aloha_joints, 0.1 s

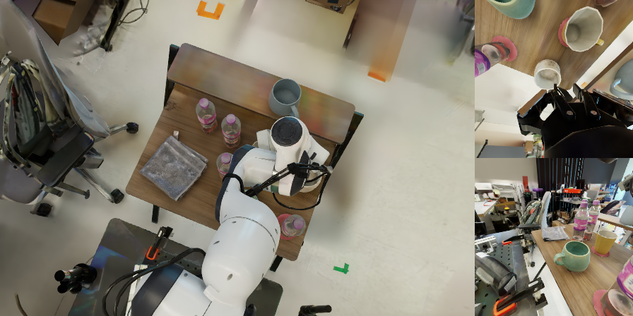R joints -18 42 9 -93 -28 145 69, 728 -160 164, 18 -21 -96, 85 52 4, 44. Camera 391 -90 1264, 22 10 -97, 40 -91 0
[-0.315, 0.729, 0.150, -1.617, -0.481, 2.529, 1.196, 0.50]

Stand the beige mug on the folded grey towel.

[-0.319, 0.774, 0.145, -1.592, -0.474, 2.557, 1.213, 0.50]
